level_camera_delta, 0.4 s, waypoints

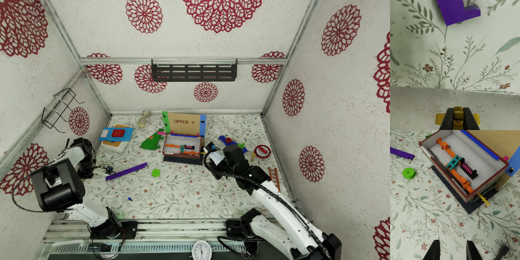R 66 668 363, -54 64 54, 71 -1 71, 25. L -567 817 368, -36 93 -6, 12 -2 -99, 10. Camera 879, 0 77 64, 100 0 0

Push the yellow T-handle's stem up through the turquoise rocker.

R500500500 L502493498501500500490
